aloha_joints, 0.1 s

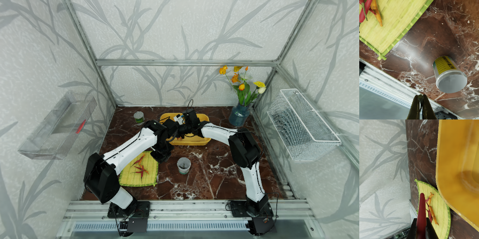R joints 38 125 92 -5 -42 60, 375 126 144, 6 89 -45, 0 -46 -89, 9. L joints -36 88 77 -78 6 -83, 197 128 164, -8 -9 -99, 72 -69 1, 3. Camera -128 59 868, 64 -1 -76, 0 -100 0
[-0.633, 1.543, 1.350, -1.365, 0.103, -1.450, 0.04, 0.660, 2.174, 1.598, -0.092, -0.733, 1.052, 0.09]

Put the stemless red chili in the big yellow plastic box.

[-0.720, 1.624, 1.413, -1.310, 0.068, -1.600, 0.01, 0.598, 2.204, 1.713, -0.316, -0.724, 0.898, 0.07]
